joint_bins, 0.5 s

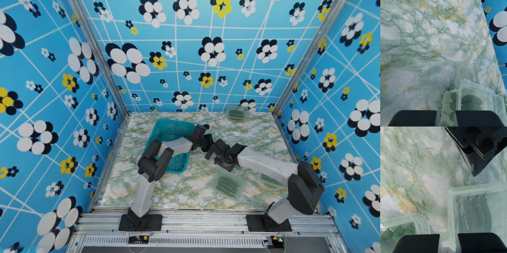R joints 43 92 64 -48 15 -16, 252 -148 81, 36 -2 -93, 78 -54 31, 0. L joints -36 123 82 0 25 -39, 368 -88 53, 29 -75 -59, -29 -66 69, 0. Camera -123 60 875, 64 1 -77, 0 -100 -1

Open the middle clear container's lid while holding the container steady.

128 128 128 128 128 128 0 128 128 128 128 128 128 0
